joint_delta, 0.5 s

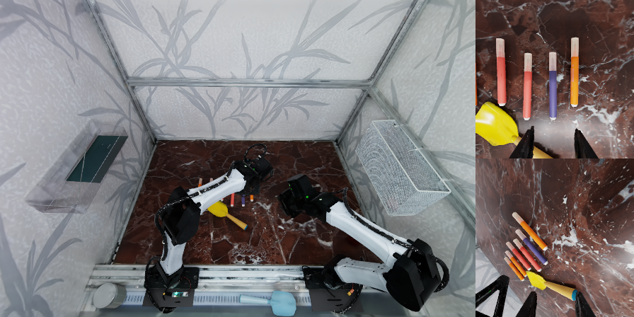R joints 33 70 48 -34 -4 88, 264 -125 129, 44 35 -83, -68 -47 -56, 38. L joints -47 112 96 -59 -19 -45, 329 21 125, 39 4 -92, 0 -100 -4, 39. Camera -112 59 884, 63 0 -78, 0 -100 1

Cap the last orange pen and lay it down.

R500500500501501500501 L498477515484499498501
